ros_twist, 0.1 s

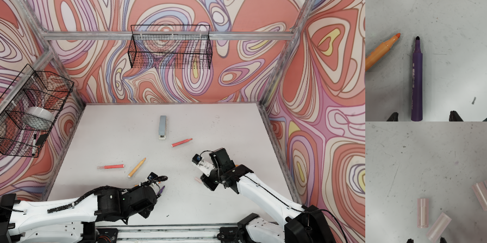R 222 -151 74, 33 40 -85, 79 -62 2, 23. L 126 73 88, 43 -30 -85, -54 -84 3, 41. Camera -120 -54 878, 63 -1 -77, -1 -100 0

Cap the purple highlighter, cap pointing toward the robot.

right_twist: {linear: {x: -0.013, y: 0.011, z: -0.088}, angular: {x: -0.08, y: 0.14, z: 0.02}}
right_gripper: {position: 0.023}
left_twist: {linear: {x: 0.055, y: -0.012, z: -0.136}, angular: {x: 0.14, y: -0.01, z: 0.05}}
left_gripper: {position: 0.043}
